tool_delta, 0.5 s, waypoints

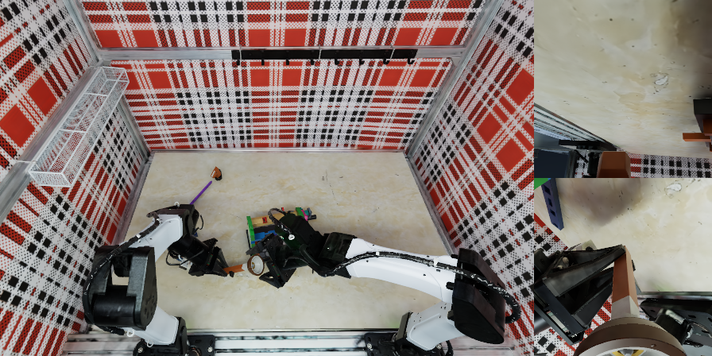R -26 718 294, -74 66 9, 46 61 -65, 69. L -127 803 311, 63 75 -19, 20 8 98, 13. Camera 886, 0 77 64, 100 0 0

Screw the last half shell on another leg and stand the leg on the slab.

R502501502501501381501 L499498500501499500487
